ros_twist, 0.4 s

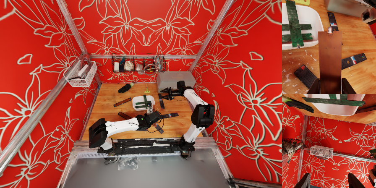R 391 -150 228, 15 94 -31, -98 10 -16, 54. L 229 -62 169, 70 -38 -60, -18 -91 37, 30. Camera -106 68 851, 63 -3 -78, -3 -100 2

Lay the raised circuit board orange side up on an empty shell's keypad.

right_twist: {linear: {x: 0.001, y: 0.000, z: -0.001}, angular: {x: 0.01, y: 0.00, z: 0.00}}
right_gripper: {position: 0.054}
left_twist: {linear: {x: -0.033, y: -0.064, z: -0.146}, angular: {x: 0.18, y: 0.94, z: 0.88}}
left_gripper: {position: 0.019}
